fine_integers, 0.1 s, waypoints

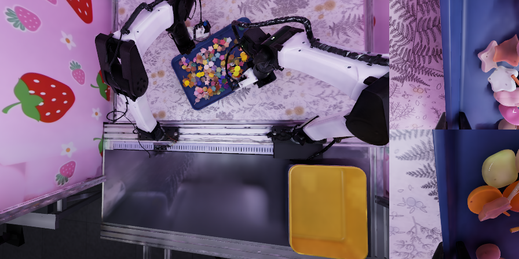R 224 -132 61, 1 -1 -100, 90 44 0, 11. L 369 154 58, 0 0 -100, -89 -45 0, 11. Camera 5 6 701, 2 17 -98, 1 -98 -17
22383,-13202,6062,16548,26569,-106,1060,36878,15430,5791,26698,-16517,-16,1091

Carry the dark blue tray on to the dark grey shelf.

16870,-13273,7622,16505,26547,13,0,32843,14661,7560,26631,-16598,-78,0
